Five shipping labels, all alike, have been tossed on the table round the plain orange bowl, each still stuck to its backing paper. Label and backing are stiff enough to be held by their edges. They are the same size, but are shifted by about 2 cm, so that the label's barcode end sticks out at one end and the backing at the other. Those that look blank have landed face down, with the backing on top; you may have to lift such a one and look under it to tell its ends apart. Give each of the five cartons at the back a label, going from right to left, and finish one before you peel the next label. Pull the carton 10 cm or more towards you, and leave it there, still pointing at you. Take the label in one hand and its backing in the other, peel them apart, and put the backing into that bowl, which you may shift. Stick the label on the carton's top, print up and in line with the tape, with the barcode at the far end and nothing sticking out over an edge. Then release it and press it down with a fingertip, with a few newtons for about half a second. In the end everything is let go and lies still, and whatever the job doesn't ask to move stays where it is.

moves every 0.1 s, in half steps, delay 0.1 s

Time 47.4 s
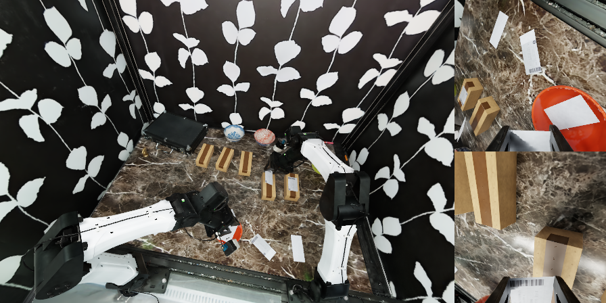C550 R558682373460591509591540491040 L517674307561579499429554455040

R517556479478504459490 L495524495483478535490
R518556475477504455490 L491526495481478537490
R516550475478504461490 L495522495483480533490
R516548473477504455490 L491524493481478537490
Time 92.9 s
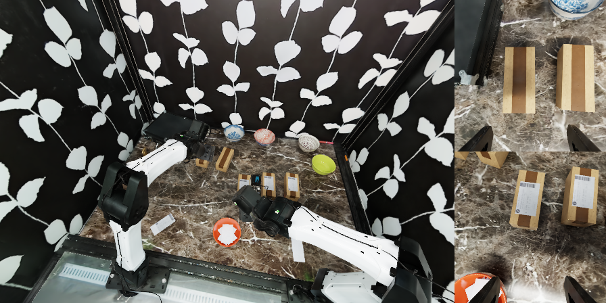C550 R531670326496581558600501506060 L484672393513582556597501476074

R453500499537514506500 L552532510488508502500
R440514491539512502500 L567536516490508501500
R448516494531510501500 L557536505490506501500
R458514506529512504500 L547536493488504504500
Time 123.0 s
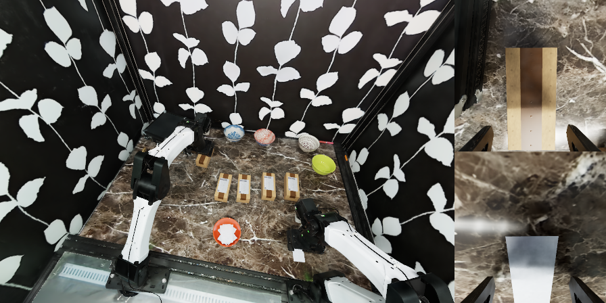C550 R579701298500600498599500489070 L480686403509594534597500475074

L500488500
L500492500
L500496498
hold
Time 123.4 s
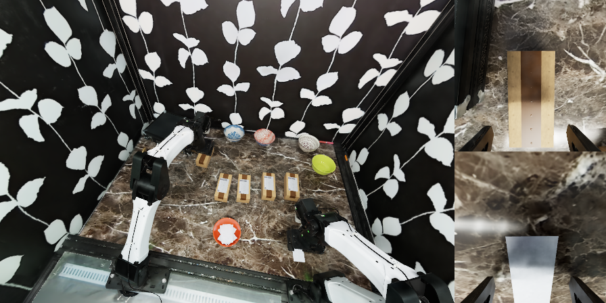C550 R579701298500600498599500489070 L481684403509593535597500475074

hold
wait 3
R500508500500498500484 L502524500
R500518500500498500485 L502546500
R500520500500498500492 L504570501
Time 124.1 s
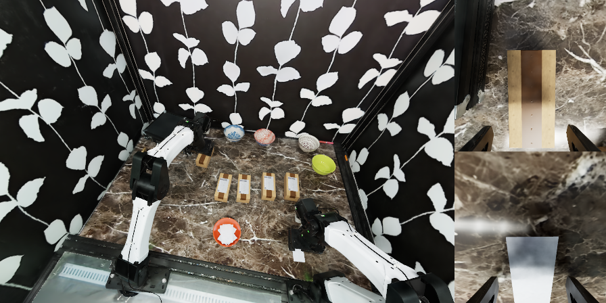C550 R579701299500600499599500489055 L480687402509594534597500475074

R499518496 L505582505
R500510498 L506558513
R500508498 L508534515506498497500
R501508496 L509516517506498497500
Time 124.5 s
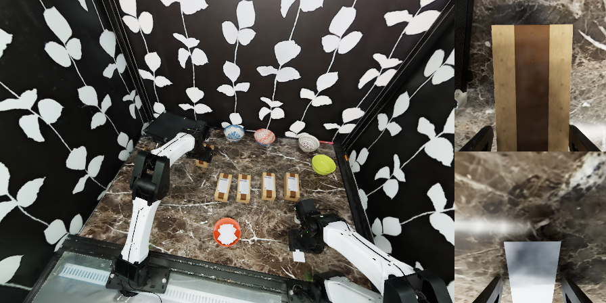C550 R579703298500600498599500490055 L480695401509594533597500475074

R501508496498498500473 L506514511504498499475
R501508496498498500473 L503514506500498500475
R501506496498498500486 L502512486498498500486
R501504494498498498489 L499510470498496500493
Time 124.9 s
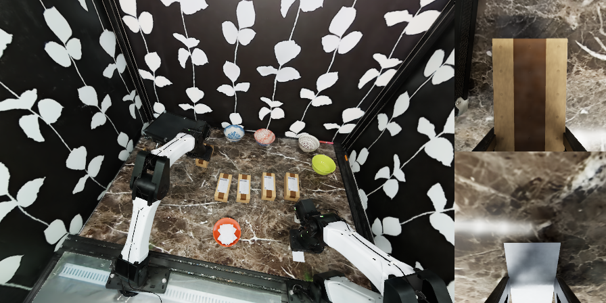C550 R579703299499600499599501490040 L480695403510593536597500475057

R501492494498500500489 L499510439498492500493
R501478494498500500489 L495510416496490501493
R501470496 L497508415494490501490
R498456500505496503490 L504506417496490501490
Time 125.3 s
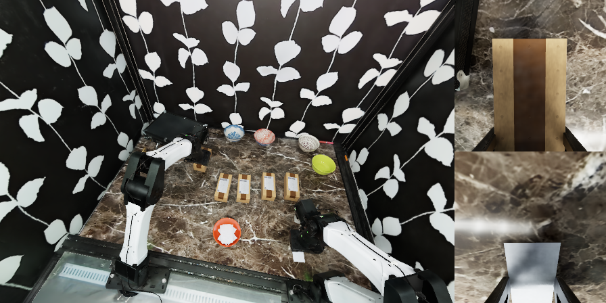C550 R579702298499600498600500490040 L478695392508593536598500478057

R495446507509492507490 L504506419498488500490
R495448507511490508490 L502506421498488500490
R488440512512486512490 L502506419498488500490
R478434515515482516490 L502504419500488500490
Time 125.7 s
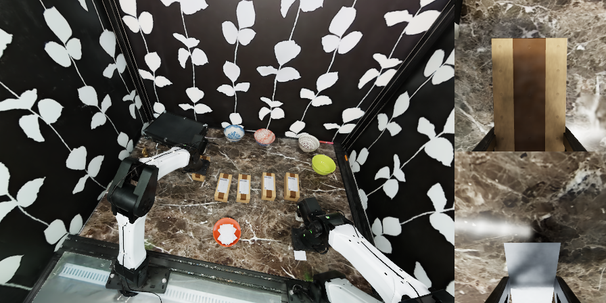C550 R578695299496600504600504496040 L478695380507593536598500482057

R475432520517482518490 L500504423498488502490
R464430528519480521490 L500504447498490502490
R454430533522476523490 L503504477500492500490
R460444528517482520490 L499504494500494500490
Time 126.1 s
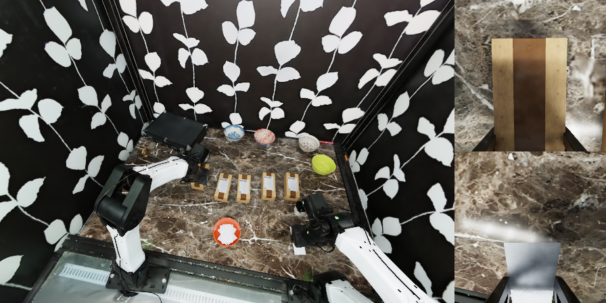C550 R574687303487598512599512505040 L478695370506593536599500484057

R451444536521480521490 L500502500498494502517
R442442541524478523490 L501502504498496502517
R447448540521480521490 L501502504498496502512
R447448549525482520490 L501472506
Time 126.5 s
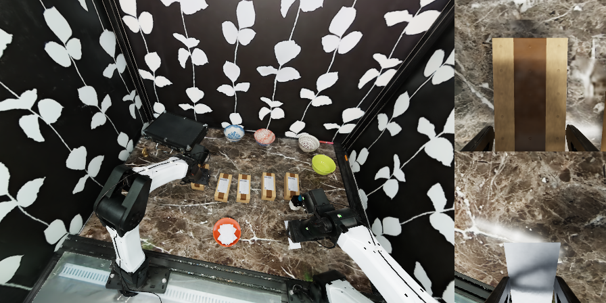C550 R567681307478596518597520516040 L478695370506593537599499485072

R445452551526482522490 L501442506
R443452551526480522490 L501424508
R434446561530478524490 L503424504497498490487
R427442568532476527490 L501436494493500483487
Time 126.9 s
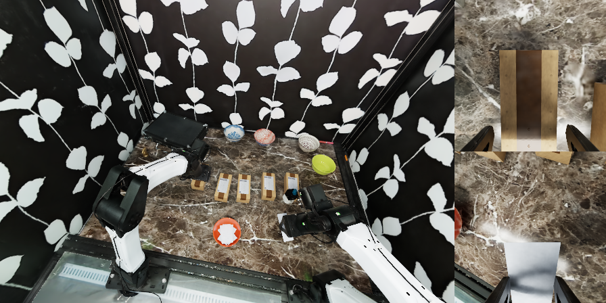C550 R561677312469592523593525526040 L479686372506592538599499485067

R438448558528480524490 L504460487489502483493
R434448561532480525490 L513460482486504474500
R427444566534478527490 L527450478484508464500
R438450556530480524490 L526454482487506468500
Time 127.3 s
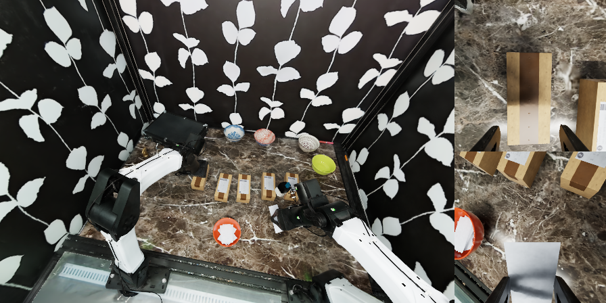C550 R552674319458586528587530538040 L478682370516593533598488486060

R434448561532478527490 L535446477488508461500
R431442563537476529490 L544446469487510455500
R421440567541472532490 L555446459484510450500
R417440567542470534490 L558446453482510446500
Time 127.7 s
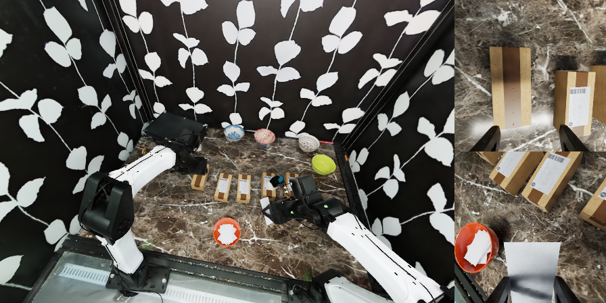C550 R544672325447579532580534550040 L482674367533590528594470484060

R419440565544468536490 L561454446479510444500
R420442563544468538490 L562466440475510445500
R424444556544466538490 L560472444475510443500
R428450547544466536490 L561470450479510442500
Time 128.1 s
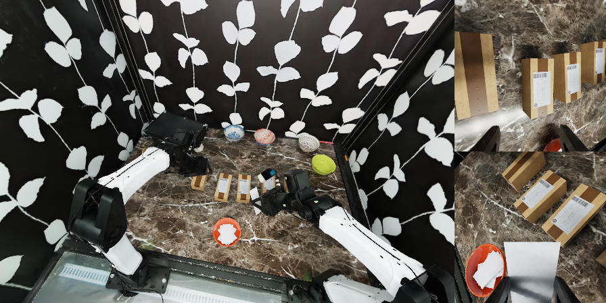C550 R535668333434567535569536563040 L488669361552583520585450483060

R433454540544466536490 L558466457481510440500
R437454536544464536490 L557462461483510440500
R440452531546464536490 L554460468484510438500
R446452528546466536490 L550462470485510440500
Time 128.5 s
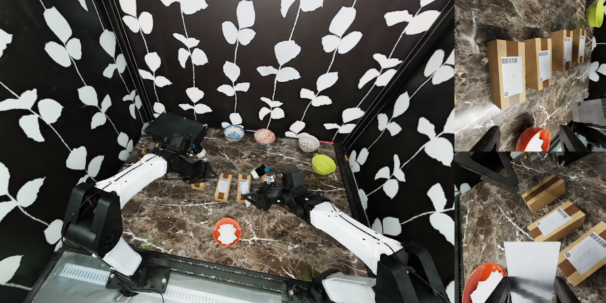C550 R527667338421552533554535576040 L495668354572569511570430487060

R461454520537474529490 L539464480489508453500
R466454517537474529490 L536462484489510453500
R470456515536474527490 L532460487491510453500
R473464510532476525490 L526468484491510457500
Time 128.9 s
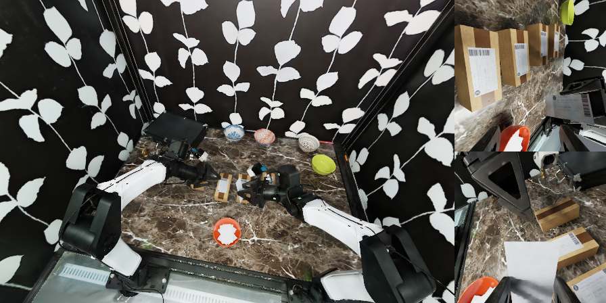C550 R520664341411535528539528588040 L500665350586551505551415491060

R477468508532476525490 L524470484489510457500
R479466507534476525490 L524464486491510455500
R483466507532478523490 L523464488491510457500
R487466506534476527490 L521464489491512453500
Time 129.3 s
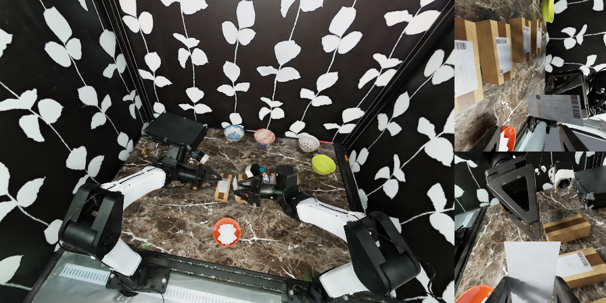C550 R516664342405524522527523593040 L502665348593536502536407496060

R488466504539474529490 L519464491490512449500
R492470501539470530490 L515468494487514443500
R494468499539468532490 L514472496485516442500
R497464496532476525490 L510472499491514457500
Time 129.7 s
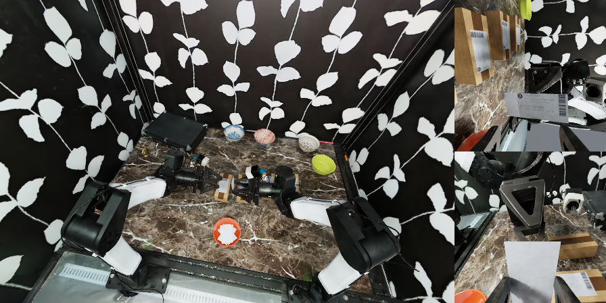C550 R514665343401511512514513598040 L504664347599515499515401504060

R501460496525484518490 L508464497501514467500
R501456496520492513490 L503464491505512479500
R504466499516494510490 L501470492508510487500
R505476503509498507490 L501486492503508493500
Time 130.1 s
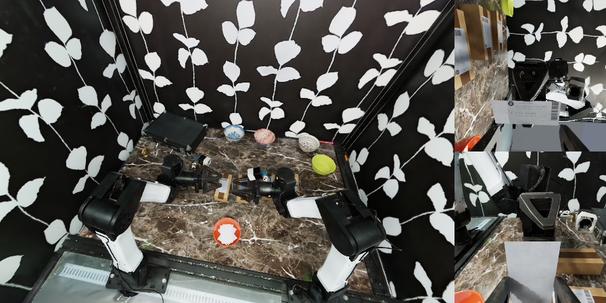C550 R513662342400503507507505600040 L505659347600502497502400503060

R505482503505498503490 L501500494500508498500
R505488505 L501506494498506498500
R503492506 L499508496
R501492506 L500508500
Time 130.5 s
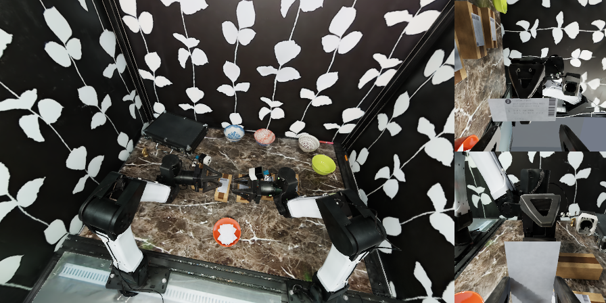C550 R514660342400502506506504600040 L505658347600500494500400502060

R499492504 L500506500
R498496502
hold
hold
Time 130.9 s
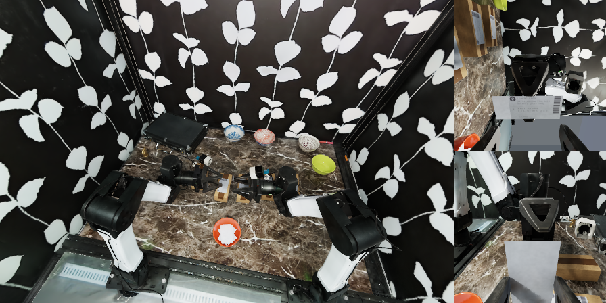C550 R514660342400501506506503600040 L505659346600500493500400503060

hold
R500500500456500503490 L507502507
R500500500412500507490 L514502512
R500498500374500509490 L523500521
R500500500354500510490 L531494532
R500500500346500511490 L539490532
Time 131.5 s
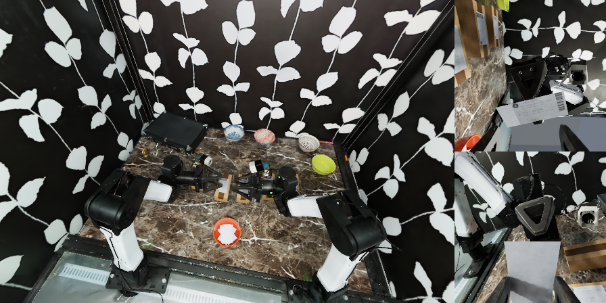C550 R514660342400501506506549587040 L506660348600500493501400504060

R500500500352500510490 L541494528
R500500500384500509490 L532496522
R500500500382500510490 L527498516
R500500500372500509490 L524496514
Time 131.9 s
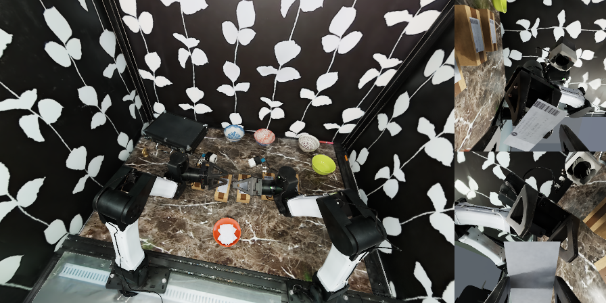C550 R514660342400500507503592539040 L511660351600500492500400503060

R500500500402500507490 L520494513
R500502500438500505490 L522494511
R500502500470500503490 L524494511
R500500502486500502490 L524496511
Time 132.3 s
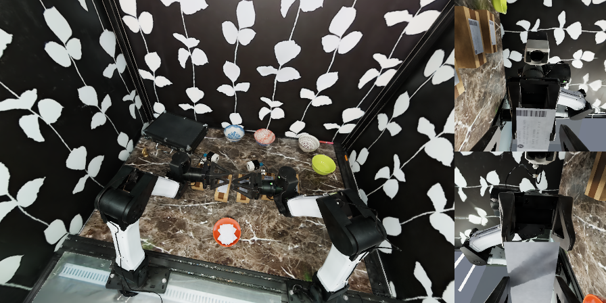C550 R514660342400500507500600500040 L513660351600500492500400503060

L524496511
L520496511
L520494509
L518494509
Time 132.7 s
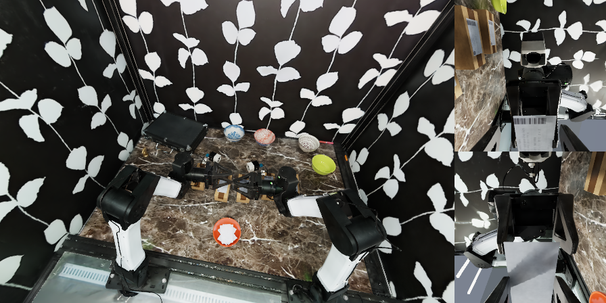C550 R514660342400500507500600496040 L515660351600500492500400503060

L516494510
L512494510
L512496510
L511496508
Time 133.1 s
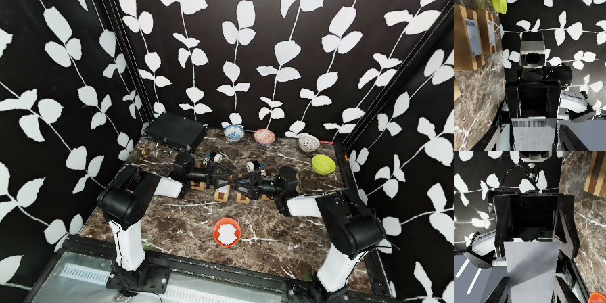C550 R514660342400500507500600497040 L515660351600500492500400503060

L509496509
L507494507
L505496505
L503498504
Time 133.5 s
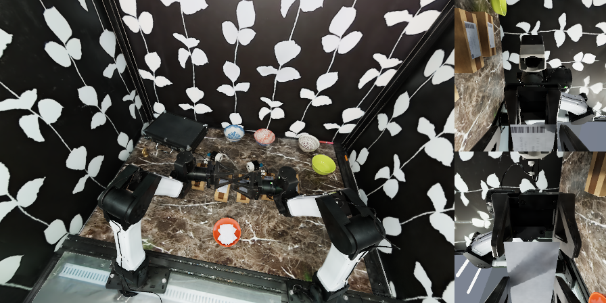C550 R514660342400500507500600497040 L516660352600500494501400503060

hold
hold
hold
L500496498500500500468
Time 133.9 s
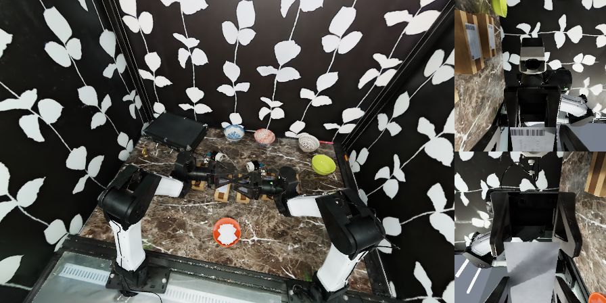C550 R514660342400500507500600497040 L517660352600501494501400503060

L498494498500500500468
L500494498500500500483
L500496498500502500489
R500498498500500500521 L500496498500502500489
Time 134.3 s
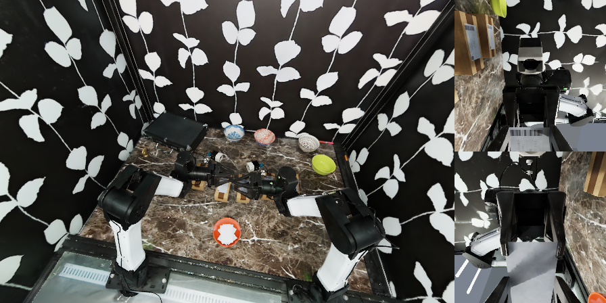C550 R514660343400500507500600497040 L517659352600500494501400503040

R499498496500500500521 L500496498500500500489
R498500486500500500514 L500496498
R496500474 L500496498
R494500462 L499494496
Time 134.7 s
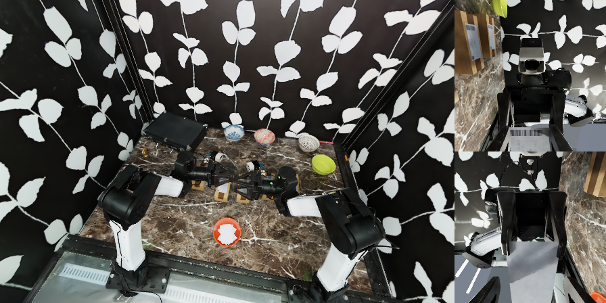C550 R514660342400500507500600497060 L517660352600501494501400504040

R496498458 L499494496
R492488461 L499494496
R493484467 L498494498
R494488473 L498496498
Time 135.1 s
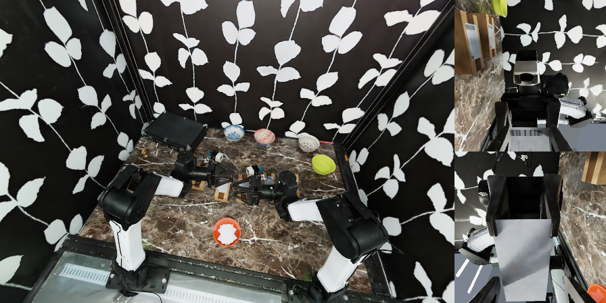C550 R514661337400500506500600496060 L517660352600501494501400504040

R497492478 L498496498
R497494478 L498496498
R496492476 L498496498
R496492474
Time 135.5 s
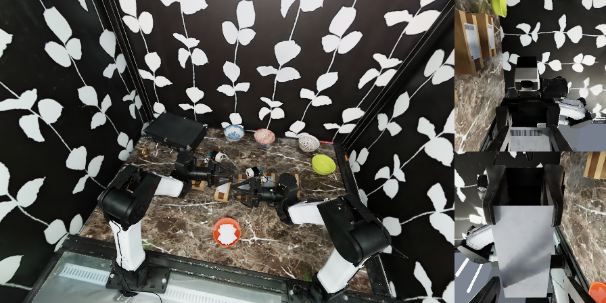C550 R513661335400501506500600496060 L517659352600500494501400503040

R495490479
R498490484
R498492488
R499492490
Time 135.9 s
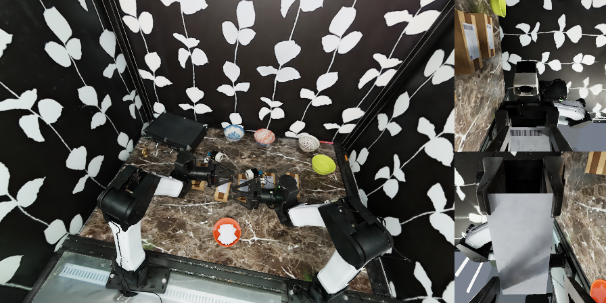C550 R513661334400500506500600496060 L517659352600501494501400503040

R499492490
R498492488
R499494490
R499496494
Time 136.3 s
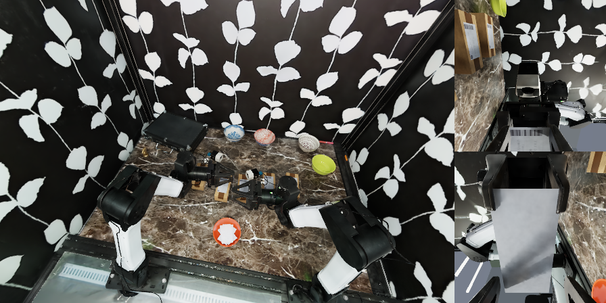C550 R513660332400500507500600497060 L517659352600501494501400503040

hold
hold
hold
hold
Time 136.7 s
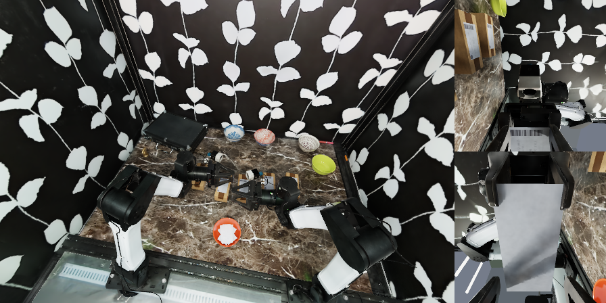C550 R513660332400500507500600497060 L517659352600501494501400503040

R500498500500500500468
R500494500500500500468
R500496500500500500483
R500498500500500498489
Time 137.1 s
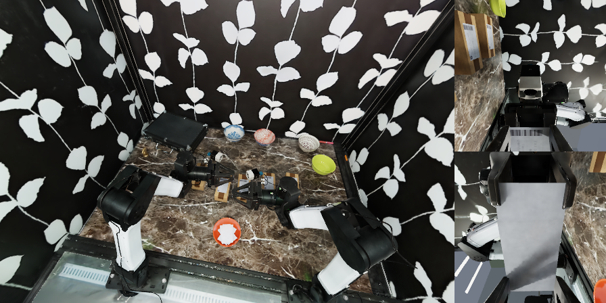C550 R513660332400500507500600498040 L517659352600500494500400503040

R504498499500494500489
R508500497500488500489 L498502500
R521500495500476500490 L492502501
R531500489500464500490 L486502500
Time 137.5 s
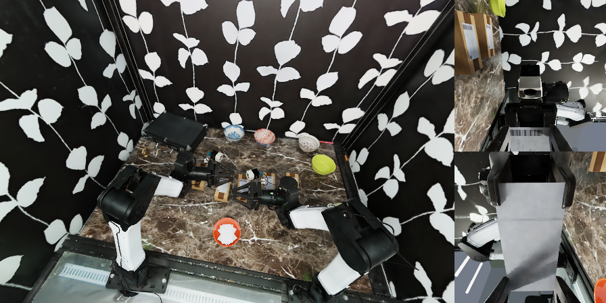C550 R513659332400500506500600497040 L517659352600500493500400502040

R536504482498468488490 L469508507500502514490
R537514474496476474490 L452512517502502526490
R521526452490484461490 L438516530506504538490
R510534436489490451490 L433524536507508545490
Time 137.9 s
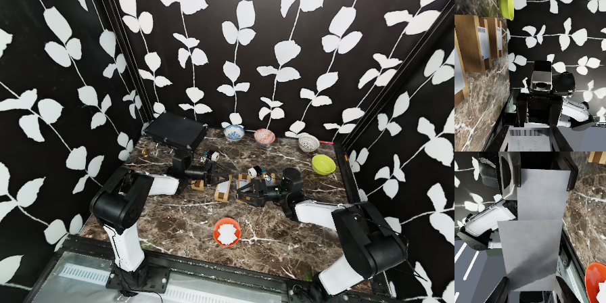C550 R518657331400507495507600502040 L511659356600509497509400501040

R507544442484492458490 L450538516500510538490
R500556435480496448490 L441560513493510546490
R491558429481498444490 L434570520492510554490
R494544446485498456490 L447570512490508544490
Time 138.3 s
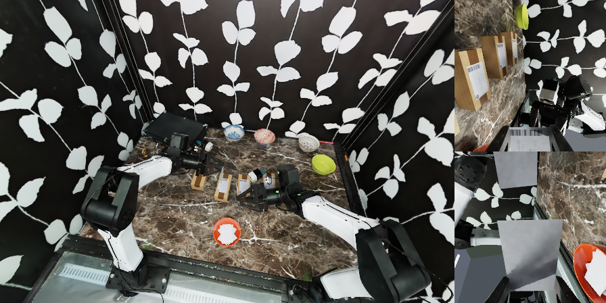C550 R517662323404527492527596499040 L504659364596527497527404494040

R493540455487502455490 L445578510489508548490
R490538461489504451490 L443580511487508550490
R492528473492504461490 L457562513490508540490
R489526467492502459490 L452560519492506544490
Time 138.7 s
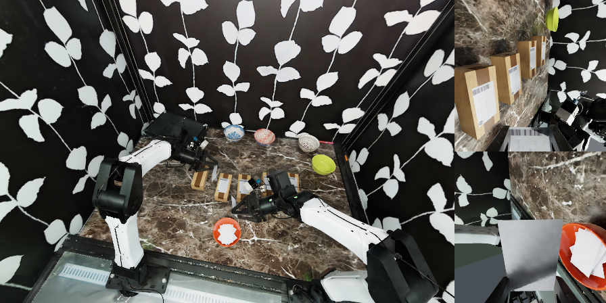C550 R514667314412546489547588498040 L496667370588547496547412494040

R491530469491506453490 L450564518493506548490
R487534468490506445490 L448568530496506553490
R486536464489506441490 L444572533495504557490
R494540473488510437490 L447574526493504560490
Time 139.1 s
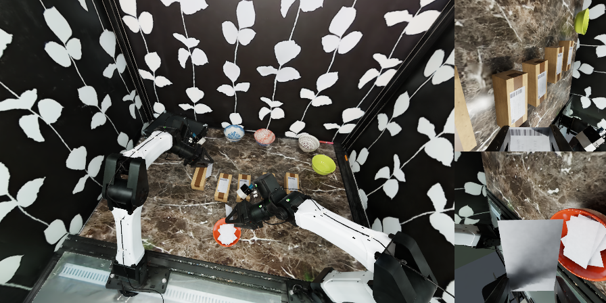C550 R510669309422562489562578499040 L491672375577564497563423491040

R503552477486512433490 L450572520493504560490
R512548484486512448490 L462558506491504546490
R516546487486512448490 L467556499491504546490
R519540489486512449490 L475554496491504546490
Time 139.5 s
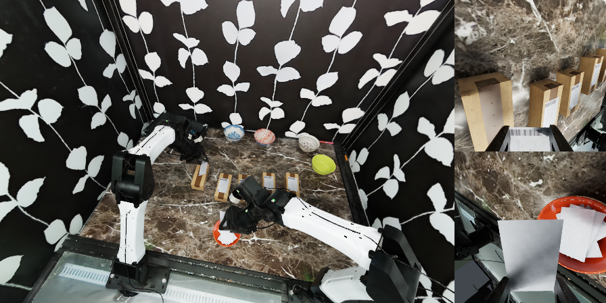C550 R508674305441580489581559498040 L484679382557582500582443490040

R511532490487510455490 L482548499492506540490
R512532488487508455490 L483548496492504540490
R519530489487508455490 L481546495492502540490
R517528491489508453490 L483544493492500540490
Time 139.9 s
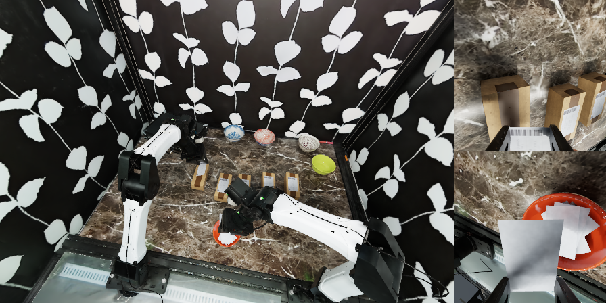C550 R507677305454588489589545497040 L482682383543590501590457488040

R519526489490508461490 L487538492491500532490
R523526488489508455490 L486540490492500538490
R527526490488508447490 L482542491491500546490
R523522492489508453490 L486538488490498540490
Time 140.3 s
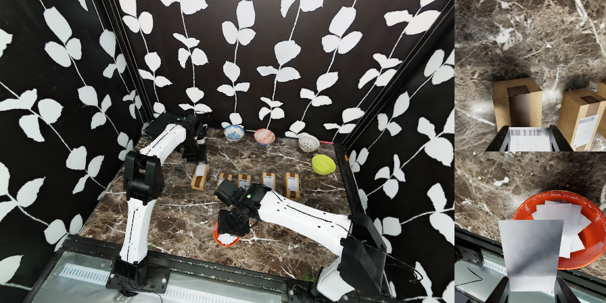C550 R506679304471595488596529496040 L481685384526597503596475486040

R529522490488508447490 L486534486491498546490
R536520486487508441490 L481532483492498552490
R533516489488508449490 L480528485492498542490
R534516487490506461490 L481528483490498530490
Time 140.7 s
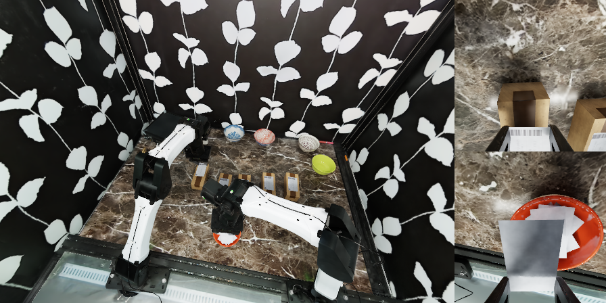C550 R505680305485598488599514495040 L482686385510599505598490485040

R542512484490506471490 L477526479487496520490
R534508487491506479490 L479524483488496514490
R525508490491506483490 L484524486487496510490
R523508490492506485490 L488524488489498508490
